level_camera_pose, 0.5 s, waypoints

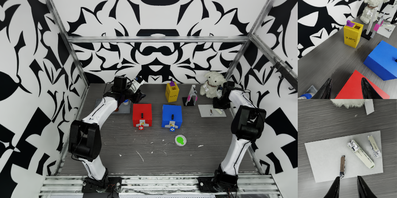R 486 818 595, 5 96 28, 99 -1 -14, 26. L -38 670 588, 64 53 55, 65 0 -76, 46. Camera 892, 1 78 63, 100 -1 0
R622705399505596528599499486026 L490668397564553555565500424046

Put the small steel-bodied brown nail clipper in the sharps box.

R620707398502599512598500482025 L491668397565553555565500424046
